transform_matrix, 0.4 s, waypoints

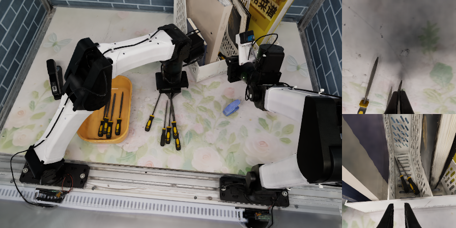R 406 -226 120, 81 36 -45, 38 -92 -5, 16. L 301 -30 34, -10 3 -99, 19 -98 -5, 5. Camera -96 -63 710, 43 3 -90, 9 -100 0
right matrix: 0.436 0.381 0.815 0.406 0.134 -0.923 0.360 -0.226 0.890 -0.048 -0.454 0.120; gripper: 0.016
left matrix: 0.976 0.190 -0.104 0.301 0.194 -0.981 0.026 -0.030 -0.098 -0.046 -0.994 0.034; gripper: 0.005

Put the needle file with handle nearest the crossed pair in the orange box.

right matrix: 0.629 0.328 0.705 0.348 0.167 -0.943 0.289 -0.207 0.760 -0.065 -0.647 0.109; gripper: 0.017
left matrix: 0.986 0.130 -0.104 0.301 0.133 -0.991 0.017 0.044 -0.101 -0.030 -0.994 0.089; gripper: 0.000
